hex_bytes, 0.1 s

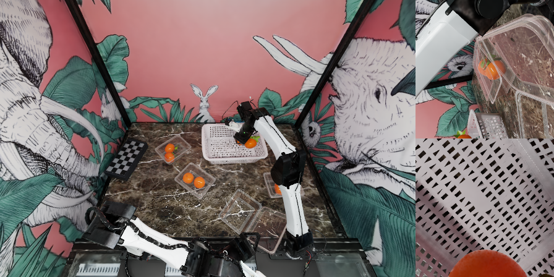R 184 731 607, -11 96 26, 61 -14 78, 44. L 159 693 122, 79 36 49, -31 93 -18, 79. Camera 882, 1 77 64, 100 -1 0

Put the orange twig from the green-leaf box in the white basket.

80C83788B7E981D80E96C800800800800800800273
